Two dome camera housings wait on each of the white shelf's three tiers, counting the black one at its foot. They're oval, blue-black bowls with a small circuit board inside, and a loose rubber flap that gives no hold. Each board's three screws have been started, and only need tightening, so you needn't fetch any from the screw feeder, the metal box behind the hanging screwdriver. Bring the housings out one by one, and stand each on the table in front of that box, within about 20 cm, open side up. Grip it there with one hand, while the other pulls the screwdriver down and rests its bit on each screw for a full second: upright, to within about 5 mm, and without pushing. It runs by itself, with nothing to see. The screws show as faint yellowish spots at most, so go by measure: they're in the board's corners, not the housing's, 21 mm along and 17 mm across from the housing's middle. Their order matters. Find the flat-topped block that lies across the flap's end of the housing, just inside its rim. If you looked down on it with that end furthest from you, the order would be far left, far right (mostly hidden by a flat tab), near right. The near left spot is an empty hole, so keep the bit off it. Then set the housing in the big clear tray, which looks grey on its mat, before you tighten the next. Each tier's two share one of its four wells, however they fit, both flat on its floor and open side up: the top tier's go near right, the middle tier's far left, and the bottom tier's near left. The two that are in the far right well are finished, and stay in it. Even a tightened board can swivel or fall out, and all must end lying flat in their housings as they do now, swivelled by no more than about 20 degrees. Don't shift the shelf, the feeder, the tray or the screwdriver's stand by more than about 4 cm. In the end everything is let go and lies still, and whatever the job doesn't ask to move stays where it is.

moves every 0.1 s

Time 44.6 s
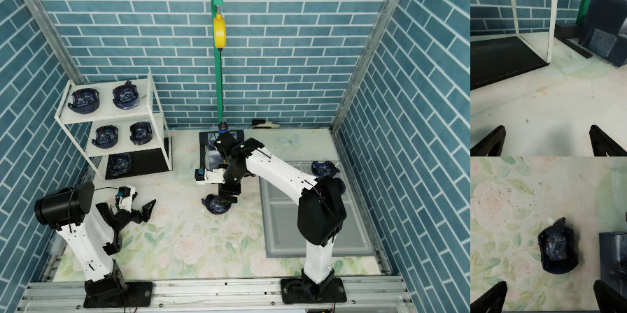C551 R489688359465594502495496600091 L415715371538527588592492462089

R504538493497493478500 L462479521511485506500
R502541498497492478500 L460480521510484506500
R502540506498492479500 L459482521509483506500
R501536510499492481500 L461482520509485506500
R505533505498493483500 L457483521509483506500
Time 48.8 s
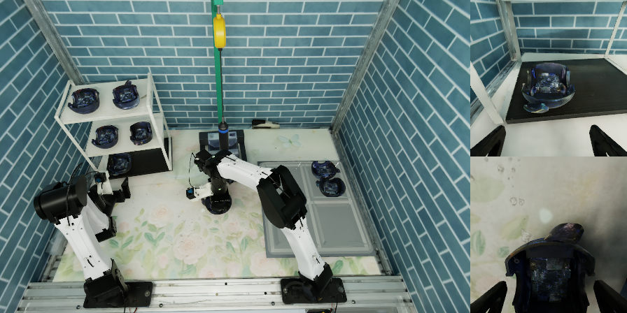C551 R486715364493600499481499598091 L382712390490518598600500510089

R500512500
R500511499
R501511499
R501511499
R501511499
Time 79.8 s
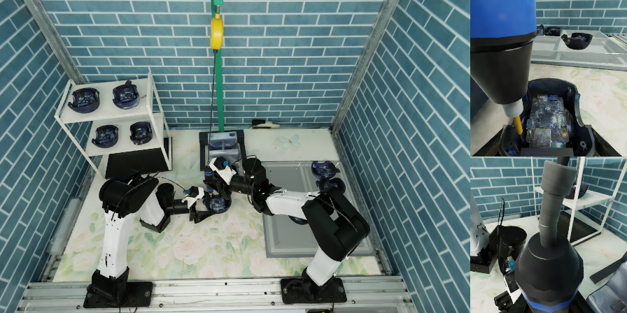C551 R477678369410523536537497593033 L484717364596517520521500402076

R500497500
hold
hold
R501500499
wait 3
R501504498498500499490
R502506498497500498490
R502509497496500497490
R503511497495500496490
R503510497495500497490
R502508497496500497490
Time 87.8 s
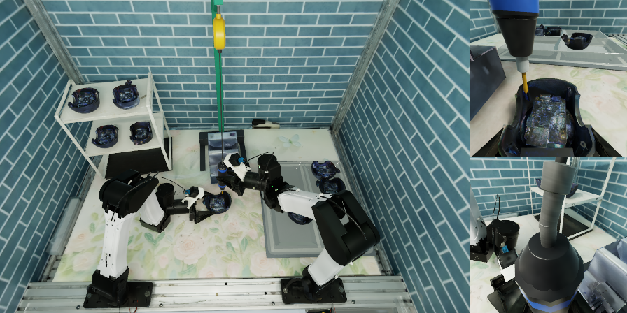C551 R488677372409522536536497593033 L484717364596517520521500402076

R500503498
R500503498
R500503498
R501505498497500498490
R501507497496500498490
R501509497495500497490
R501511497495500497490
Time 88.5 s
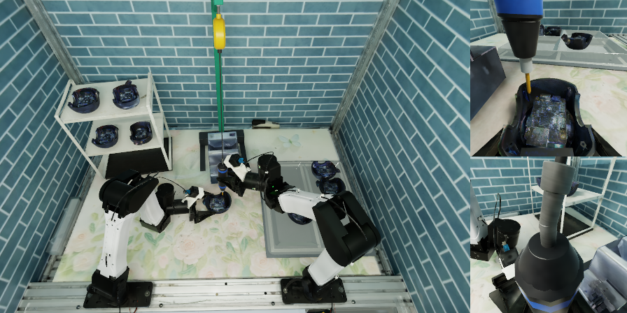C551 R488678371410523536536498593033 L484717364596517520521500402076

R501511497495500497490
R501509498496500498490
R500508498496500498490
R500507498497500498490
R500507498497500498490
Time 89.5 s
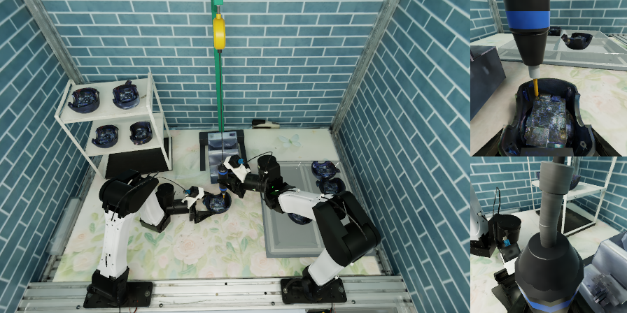C551 R488680370410526535536500593033 L484717364596517520521500402076

R501502501
hold
hold
hold
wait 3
R499492503504500502490
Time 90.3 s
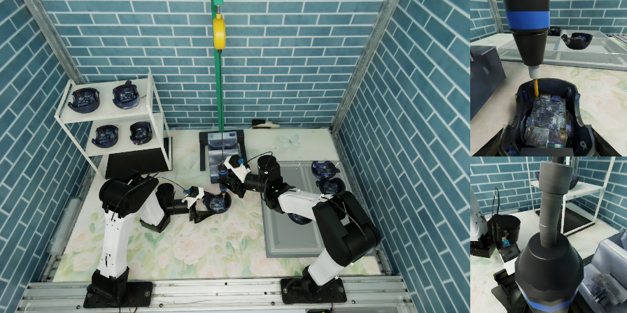C551 R489680371410526535537500593033 L484717364596517520521500402076

R497483505509500504490
R497474505510500504490
R497465505510499504490
R498454511506499503490
R499443517504499502490
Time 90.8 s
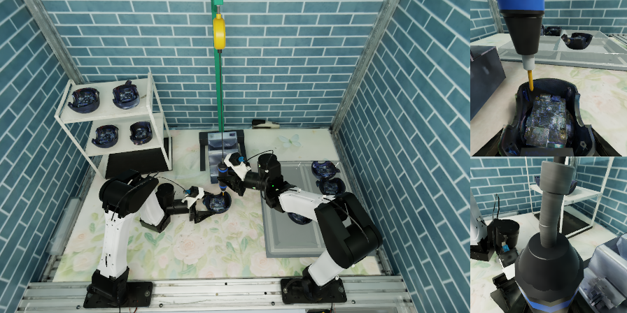C551 R488675372410525537537499593033 L484717364596517520521500402076

R498445517504499501490
R500448519502498500490
R500454520
R500458521500497499490
R500461524500497499490 L500500499
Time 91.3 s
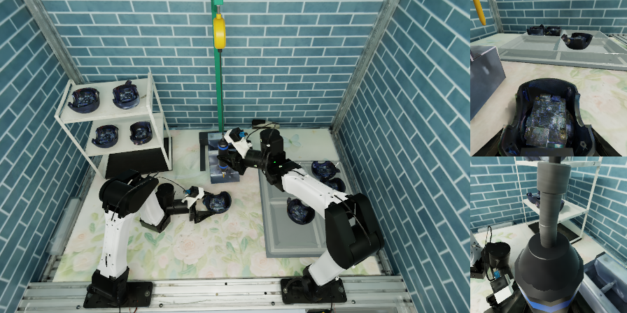C551 R489658381411525538539499592033 L484717364596517520521500402076

R499465526498497498490 L500499500
R499472522498496498490
R499476516499497499490
R499485506500496499490
R498490502501496500490
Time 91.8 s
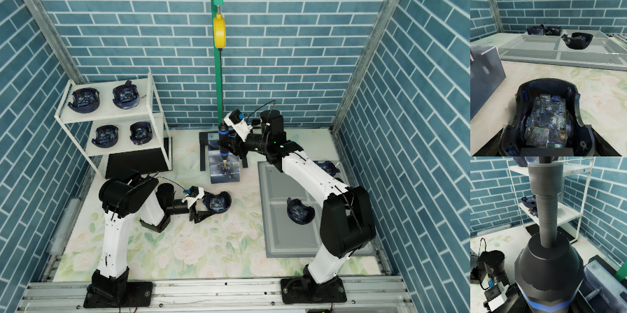C551 R489651388412529536539502592033 L484717364596517521521500402076

R498492502502497500528 L499499500500500500515
R498491503503497501528 L499499500500500500515
R497490503504497501519 L500499500500500500511
R497488504505498502500 L501494503
R498488503505498502500 L500494504
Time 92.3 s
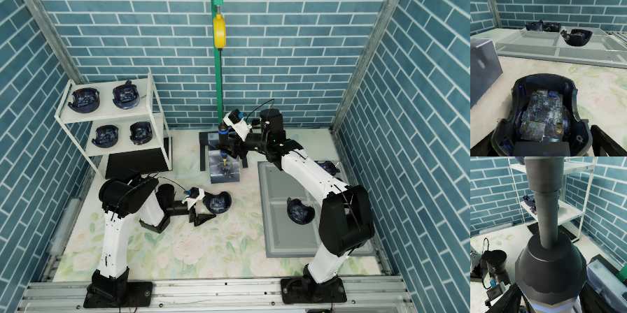C551 R489651388411530535537503593059 L484718363596519520521498402089

R499491502504499502500 L500494503
R510494498503499501532 L490492501
R522497493503500501532 L480490499
R529504485501499498517 L469484496
R531509475499497494500 L462477495503500498500
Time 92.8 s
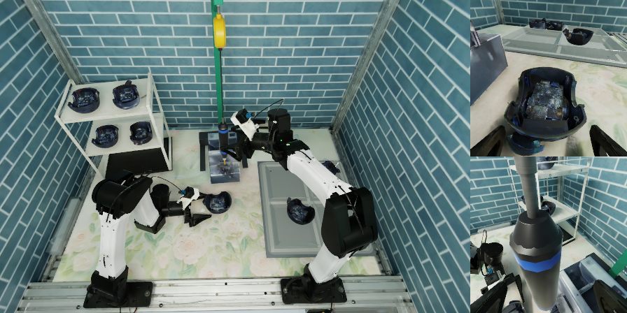C551 R495651389411529536537500593091 L477718362595521522524494403089

R526509470498495493500 L464473494505501497500
R514519467495492487500 L469468498508496497500
R503532465492490482500 L472467503509490498500
R496540465490489477500 L474467507509484499500
R492541465491489475500 L474466514509479499500
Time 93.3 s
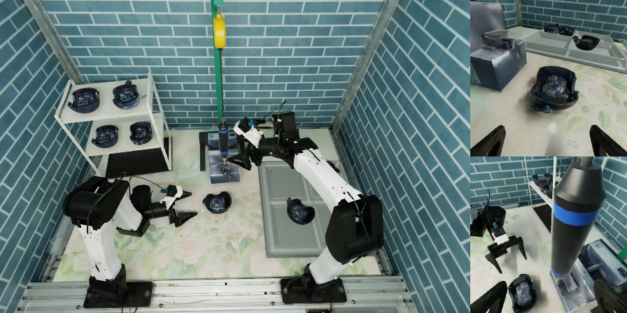C551 R499655380414544526528497596091 L465710361592521534537492407089

R493546467490490473500 L473466520509476500500
R496551467490491471500 L471465523510474500500
R498550468491491470500 L470463524510473500500
R499548467492491470500 L469464523509472500500
R500546467493491469500 L469466523508472500500
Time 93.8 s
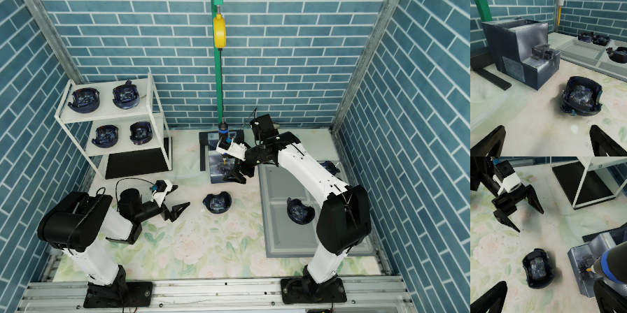C551 R494668371427567512515498599091 L456702365578521559561495421089

R502545468494491469500 L467468522506471500500
R503544468496492469500 L467470522505471500500
R505544469497492469500 L467471521505471500500
R505543470498492469500 L467472521504471500500
R505541473498491469500 L468473520504472500500
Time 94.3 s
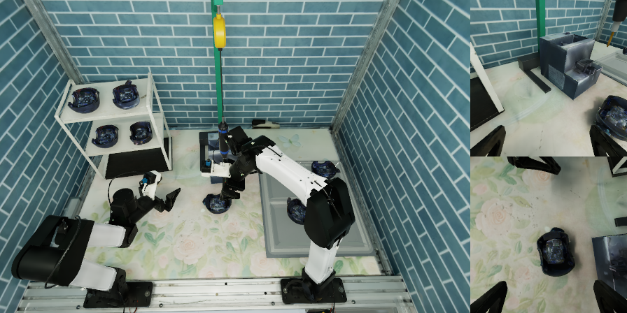C551 R490684360454589501499498600091 L444692373550520584586498449089

R503543482500491469500 L468471522504472501500
R502545489501490470500 L468468525504471501500
R501545502501490473500 L470465527506473500500
R501543511501490476500 L471464526506474500500
R503533513501491480500 L475469521506478500500
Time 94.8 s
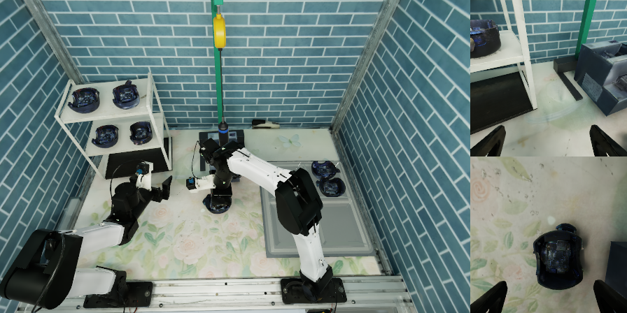C551 R485700362480598499486498599091 L434687380522524595598499478089

R505524510501492484500 L475465521507477500500
R506518505500493487500 L473461523508476500500
R507511499499495490500 L471456525509473500500
R509509493498496491500 L470456525509473500500
R511506489498498492500 L477467519507479500500
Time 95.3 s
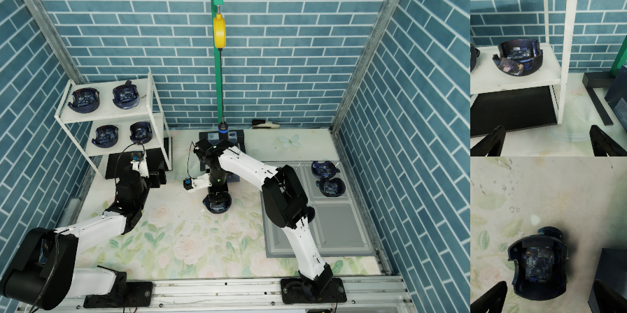C551 R483705367486599501480496598091 L425678387494522597600502506089

R510505489498498493500 L479475517505482500500
R509505489497498493500 L482478516505486500500
R509505489497498493500 L486476518506488500500
R508504490497499494500 L488475517507490499500
R506503493498500496500 L491476515508492499500
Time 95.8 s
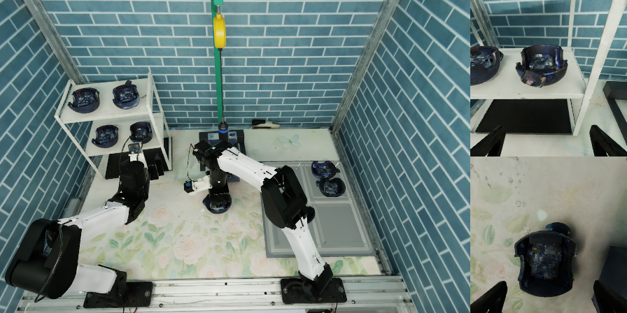C551 R485705365491600500478498598091 L420677391478523595598503522089

R504503496 L493478514508494499500
R502502498 L495480514508496499500
R501502499 L496479515508497499500
R501502499 L496478516508498499500
R501502499 L495477516509498499500
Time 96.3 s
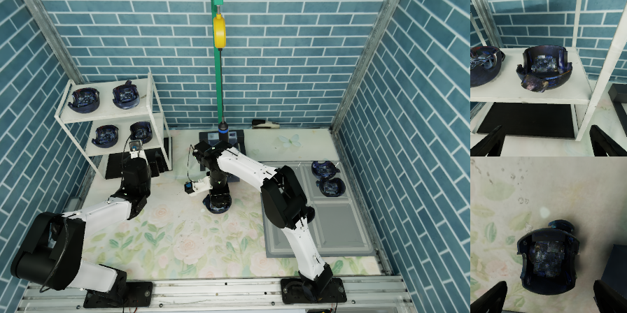C551 R486705365492600499478499598091 L419677394475524594597504525089

R500502499 L495478514509498499500
R500502499 L497478511508499499500
L498476510509499499500
L498475510509499499500
L497476509509499499500
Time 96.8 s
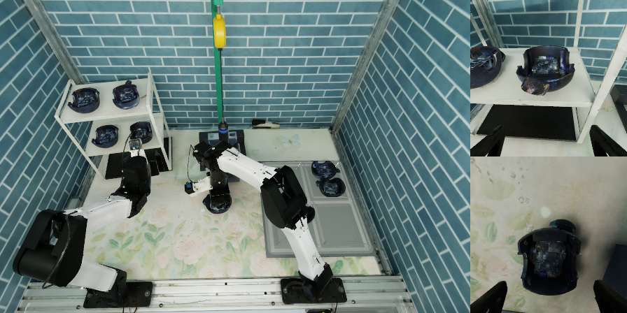C551 R486706364493600499478500598091 L418677395474524594597504525089

L498477509509499499500
L498479508508500499500
L499484505507500499500
L500490503505500500500
L501495501
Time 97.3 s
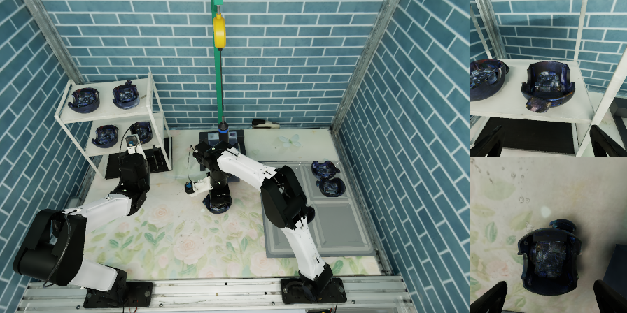C551 R486706364493600499479500598091 L417672397474517595596501527089

L501498501
hold
hold
L501502499
L501503499
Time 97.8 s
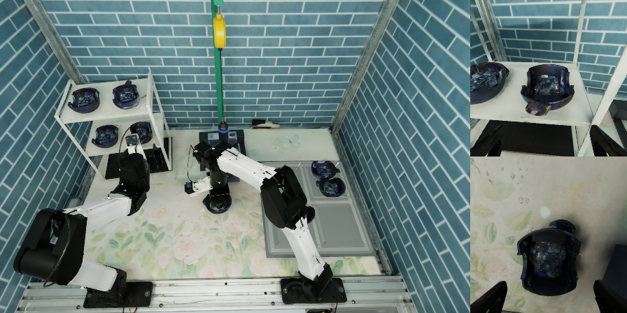C551 R486706364493600499479499598091 L417671398474516595596501526089

L501503499
L501502499
L501502499
L500502499
L500502499
L500502499
L501502499
L500502499
L499502499
L499502499
R500510500 L500502499
R500519500 L501502499
R500517500 L500502499
R498516502 L499502500
R496513504 L499502500
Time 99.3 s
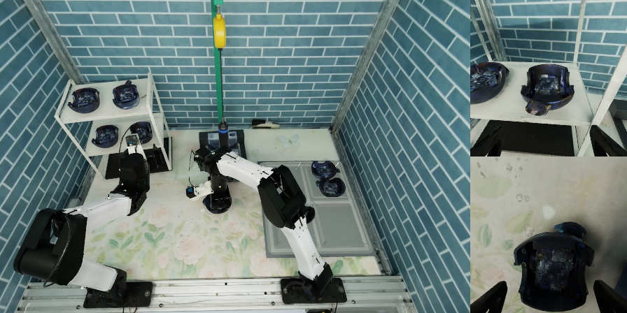C551 R487712363494600498478501598091 L417671398474516595596501526089

R497514503 L500502500
R497513503
R497511503
R497509503
R498507503
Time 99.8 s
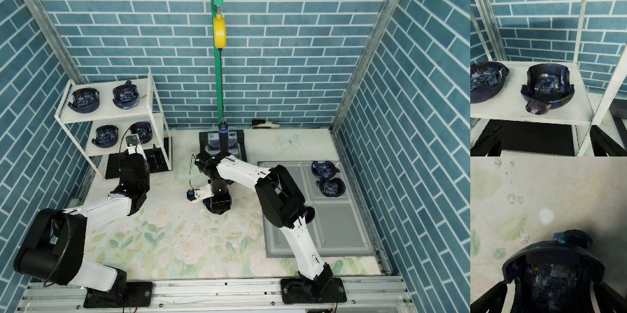C551 R486717364493600498478500598091 L417671397474517595596501526089

R498507502
R498508502
R499507502
R499504501
R499501502
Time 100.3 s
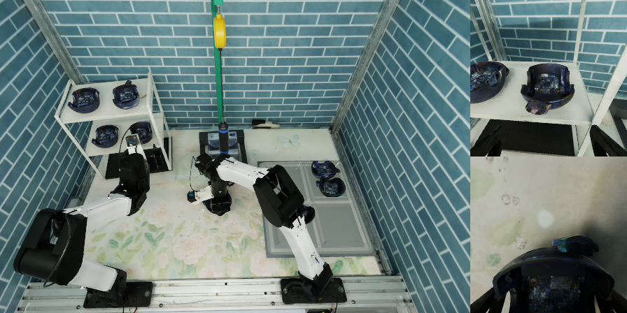C551 R486720364493600498479500598091 L417671397474517595596501526089

R499500502
hold
hold
hold
R500499501500501500491
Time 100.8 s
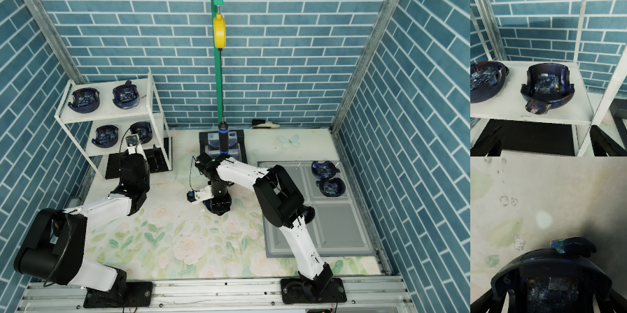C551 R486720364493600499479500598089 L417672398474517595596501526089

R500499500500501500491
R500499500500501500494
hold
hold
hold
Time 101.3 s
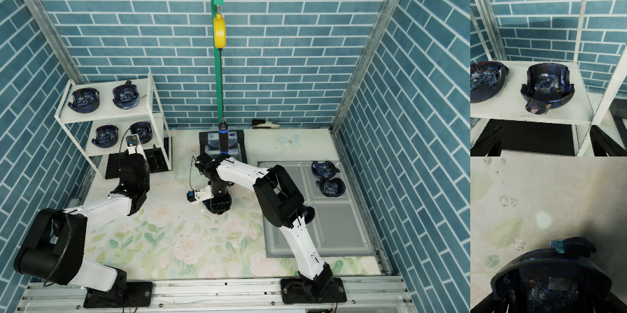C551 R486720364493600499479500598082 L417672398474517595596501526089

R500499500500500500482
R500499500500500500482
R500500500500500500488
R500500500500500500489
R500500500500500500489
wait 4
R500489500
R501478500
R510465496500504500490
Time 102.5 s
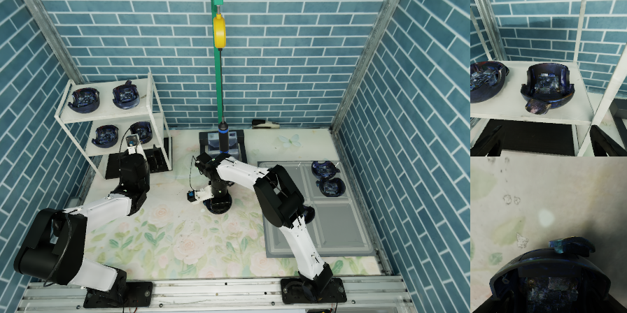C551 R486719364494600498479501598076 L417672398474517595596501526089

R519454493501507501490
R531454488502512501490
R539455485503514502490
R542463486502516502490
R543473487502517501490
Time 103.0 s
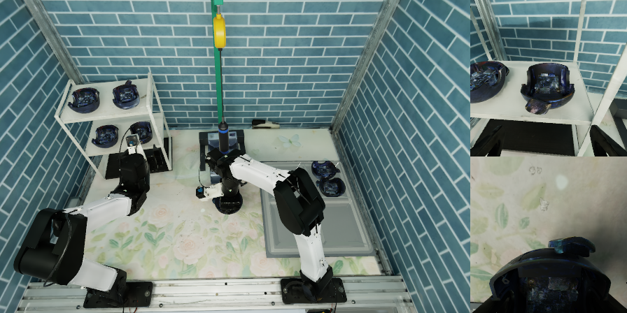C551 R498707358494600498493501600076 L417672398474517595596501526089

R542479487502517501490
R540481486503517501490
R539482488504517502490
R539483490505518502490
R539486491505517502490
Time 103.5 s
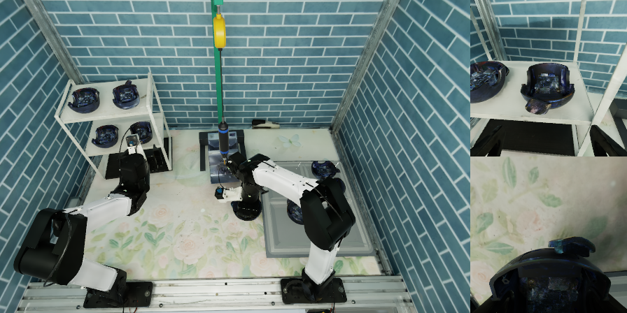C551 R514704350495600498514503599076 L417672398474517595596501526089

R540489490505517502490
R541490490505517502490
R540491489505517501490
R540492490505517501490
R540493489505517501490
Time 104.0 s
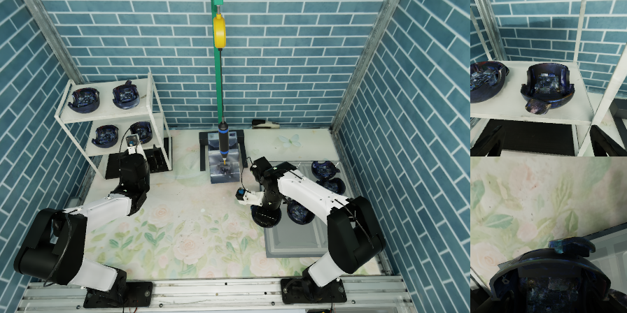C551 R531703343494600500536503593076 L417672398474517595596501526089

R540494489505516500490
R527494494505511500490
R523496494504509500490
R522499494503508499490
R524501493503509499490
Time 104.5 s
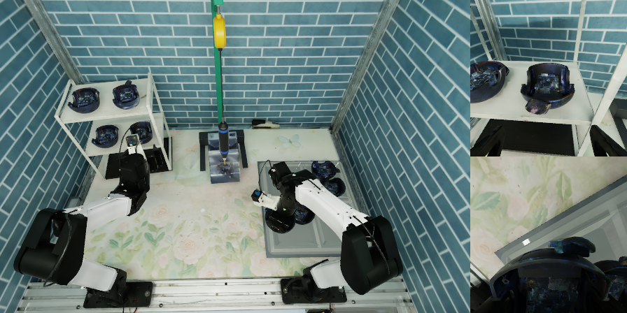C551 R541703339494600502549502587076 L417672398474517595596501526089

R521499495503507499490
R518498497504506499490
R515498498504504499490
R513498498503504499490
R512498498503503499490
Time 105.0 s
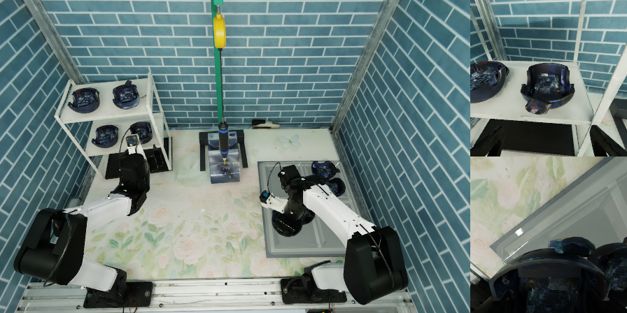C551 R546704338494600502555502583076 L417672398474517595596501526089

R512499498503503499490
R512499497504503499490
R511498499504502499490
R508497501504501499490
R506497502504500499490
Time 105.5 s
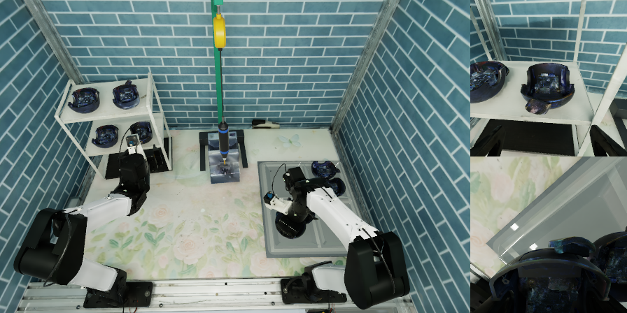C551 R549705336494600502559502580076 L417672398474517595596501526089

R504497502504499499490
R504497502504499499490
R504496503504499499490
R504496503504499499490
R504497503503499499490
R503499502
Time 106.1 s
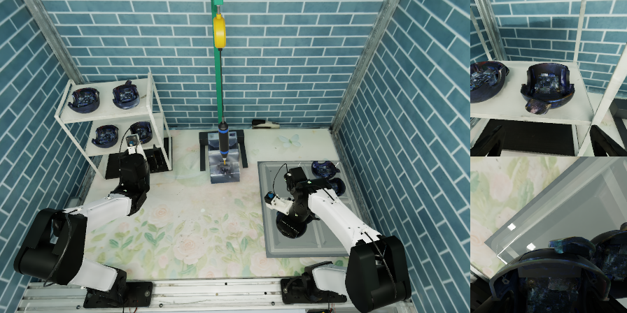C551 R550704336494600504559500581076 L417672398474517595596501526089

hold
hold
hold
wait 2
R500508500 L497501509
R501516501 L494503518
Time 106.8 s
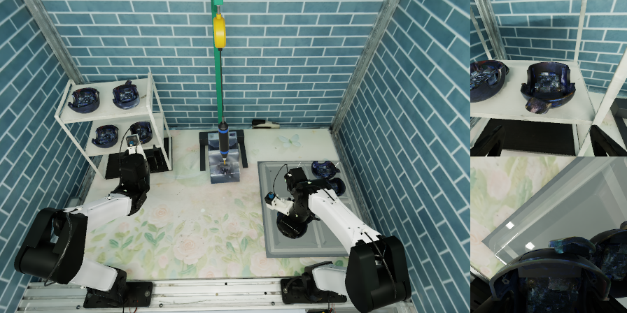C551 R550705336495600504558499581076 L417673398473518595596502527089

R500522502 L492502527
R499522504 L494493530503502499500
R498516506 L498485523505502499500
R498514507 L499483520505502499500
R498514506 L500485519504502500500
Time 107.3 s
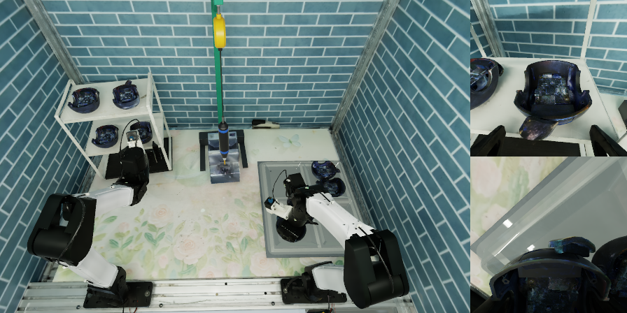C551 R551712336495600504559500581076 L414676406473520594596502527089

R499515504 L499487520504502500500
R499513503 L498489517503501500500
R499511504 L499490515503501500500
R498509504 L500489514503501500500
R499509503 L499489514503501500500
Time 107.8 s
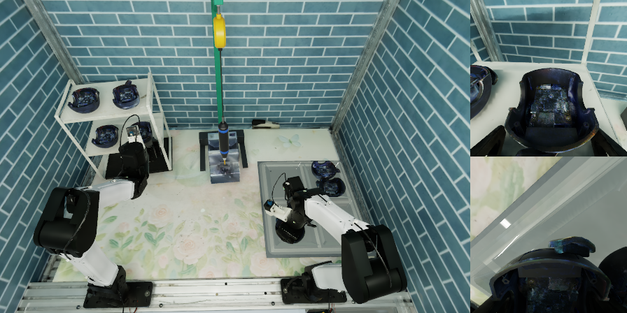C551 R551716336495600504558499581076 L413676411473520594596501527089

R499509503 L499490513503501500500
R499509502 L499490512503501500500
R499506502 L500490509503501501500
R499504502 L501489507503501501500
R499504501 L501489506503501500500
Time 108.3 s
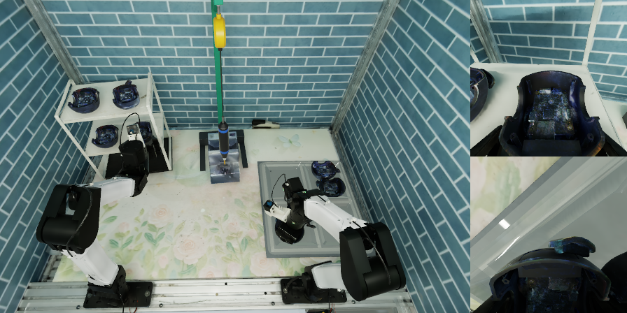C551 R550718337495600505558499581076 L412676413474520594596502527089

R499504500 L501489506503501500500
R499504500 L501489505503501500500
R499504500 L501489505503501500500
R499503500 L500491504503500500492
R499503500 L500494503502500500492
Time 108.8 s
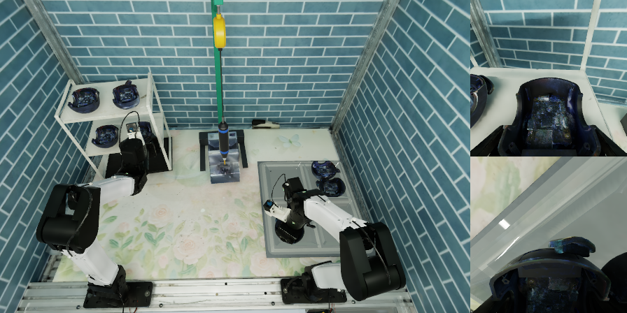C551 R550718337495600505558499581076 L412674414474518595597501526084

R499503500 L500497501
R499503500
R499503500
R499503500
R499503500500500500514 L500499500500500500482
R499503500499500500505 L500500500500500500482
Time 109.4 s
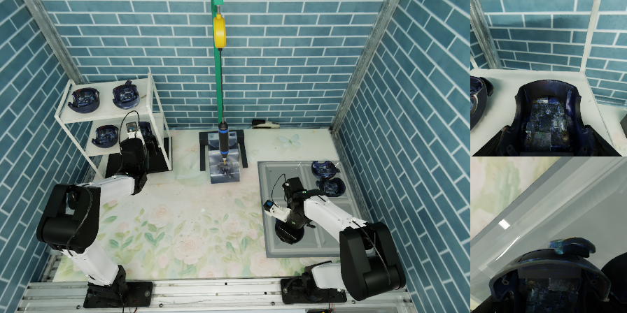C551 R550718337495600505558499581081 L412673414474517595597501526076

R499503500 L500500500500500500488
L500500500500500500489
L500500500500500500489
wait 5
R500498501
R500498502
R500498502
R499498502
R499498502
R499499502
R499498502
R499498502
R500499501
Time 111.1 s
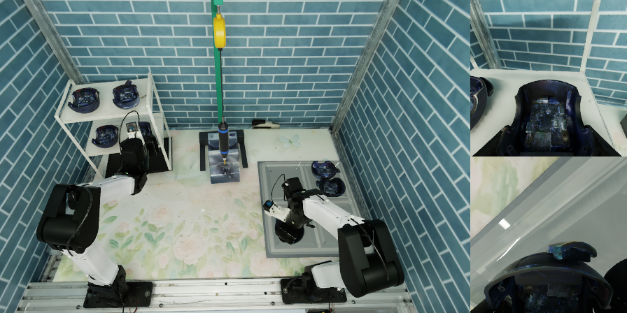C551 R550719337495600505558499581080 L412673414474517595597501526076

hold
hold
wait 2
R500491500 L500495498
R499482500501500501500 L501490497
R499472500 L503486490
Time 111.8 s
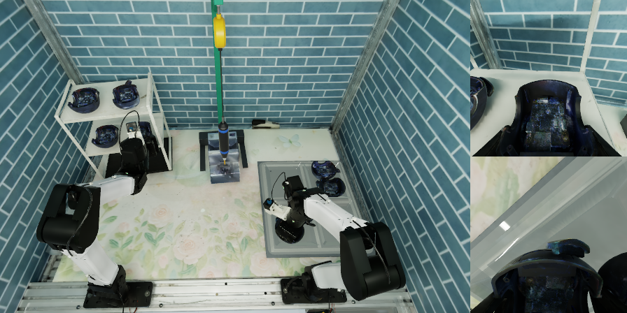C551 R550715338494600507558498581080 L412673414474518595597501526076

R500468498 L505482482
R499464496 L507481472
R499461494497500501500 L508485465
R499464493496499502500 L510495465
R493467497500498507500 L510501462
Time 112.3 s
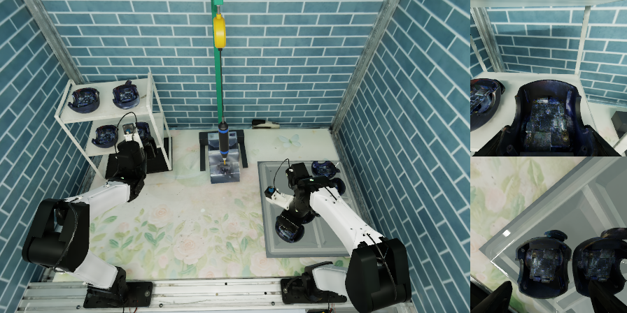C551 R549700341492599512558495581080 L415667406475516596597501525076

R486471502503496512500 L511502457
R487480502503496511500 L508501463
R483478507506495514500 L507499462
R480476512508495516500 L507500459
R482478512507495514500 L506504463
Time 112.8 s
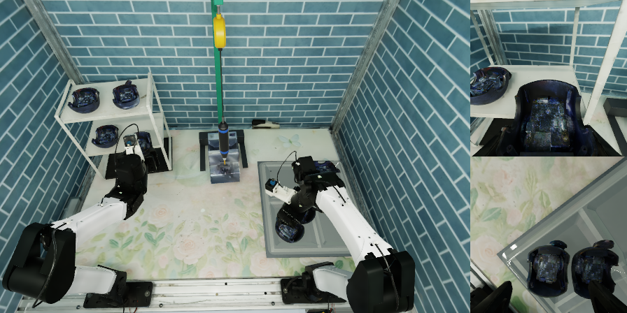C551 R544691343477596517556499583080 L419666392476516596597502524076

R480475515509495515500 L511506463499502499490
R478474517510494517500 L513511463499505499490
R480476517510495516500 L513515465498505500490
R477471521512494518500 L520518471498511500490
R474466524513494520500 L525521478498516499490
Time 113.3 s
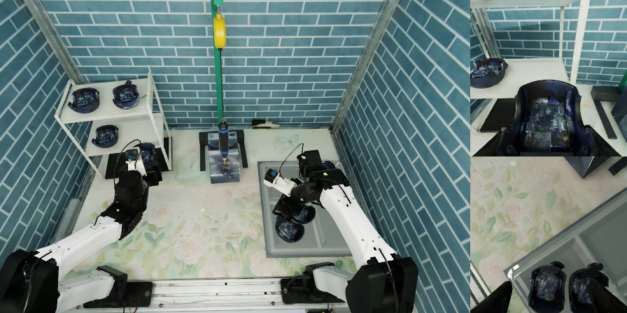C551 R538682348460588525553501585080 L425669380484516597599502516076

R479472520511495516500 L520519484498514499490
R476471523511495517500 L525516485500518499490
R474471525511494518500 L529512484502520499490
R477474523510495516500 L527509485503518499490
R475473527510495517500 L528509485503519499490
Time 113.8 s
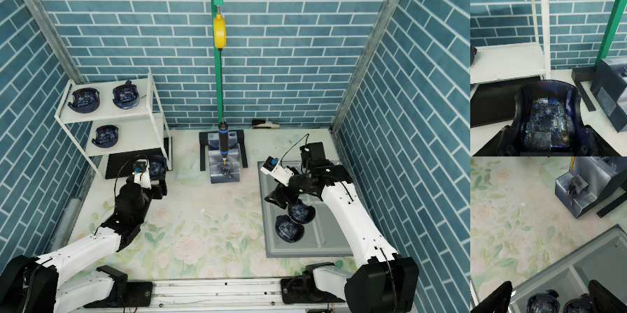C551 R530673355443576532548500588080 L433678375503521598600502496076

R472473530510495518500 L530508485504521498490
R473473530509496518500 L528508484503520498490
R471472533510495518489 L529509484503520499490
R469470534510495519489 L529508484504520499490
R467469534510494518494 L529509484504520499490
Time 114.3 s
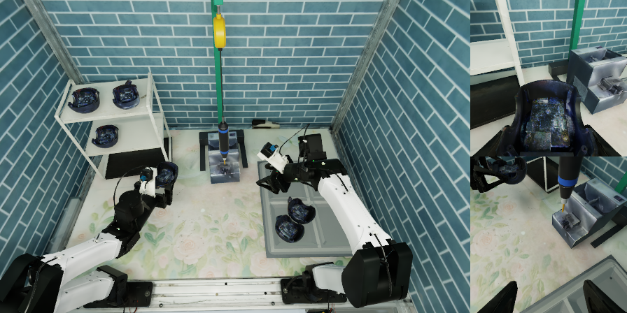C551 R522665365429561536545501589070 L441683371525520595597501475076

R465468535510494519500 L530512484503521499490
R465467535510494519500 L530510485503521498490
R466467535510494519500 L530508485503521498490
R465468534510494518500 L530508486504522498490
R463468533510495518500 L531508487504522498490
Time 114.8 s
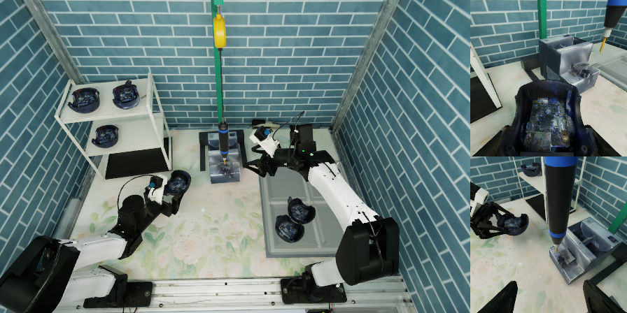C551 R511657376417543536541502591070 L451690367547522586588499452076

R465470530509495516500 L528508488504521498490
R463474528508496513500 L529508489505523498490
R461478526507497511500 L532508490506525497490
R460484523506498508500 L536510492505528497490
R462489521504500505500 L539505494507529497490
